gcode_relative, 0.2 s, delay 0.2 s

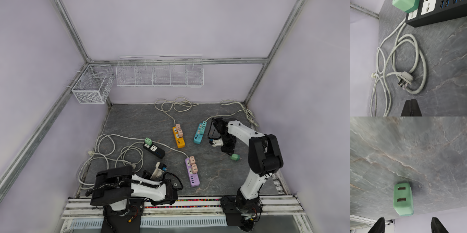R 278 -306 73, -14 -40 -91, 90 -43 6, 51. L 151 203 85, 77 45 -45, -14 -57 -81, 0. Camera -109 41 884, 63 -1 -77, -2 -100 0

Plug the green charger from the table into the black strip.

T1 G91 G1 X-2.1 Y-3.8 Z-3.7 A-1.3 B1.1 C1.4 S51.6
